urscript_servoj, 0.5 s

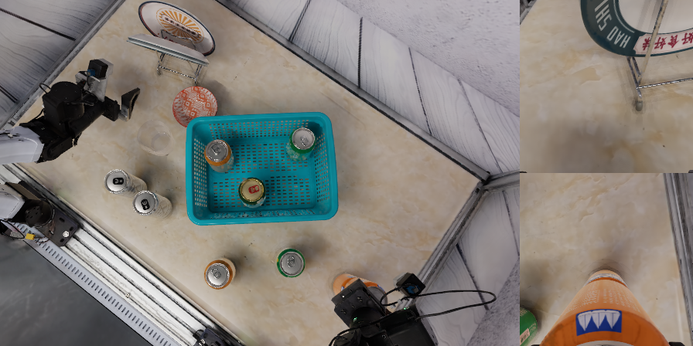R joints -23 82 77 -61 -5 -12, 310 -427 208, 41 -9 -91, -20 -98 0, 66. L joints 2 87 24 34 -6 0, 382 336 85, 87 13 -48, 11 -99 -6, 88. Camera 277 -188 960, 15 11 -98, 59 -81 0
servoj([-0.4100, 1.4323, 1.3416, -1.0649, -0.0878, -0.2083]) # right
rq_move(65) # right
servoj([0.0289, 1.5167, 0.4195, 0.5863, -0.1100, 0.0014]) # left
rq_move(0) # left

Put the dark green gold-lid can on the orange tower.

servoj([-0.4109, 1.4316, 1.3569, -1.0759, -0.0914, -0.2122]) # right
rq_move(9) # right
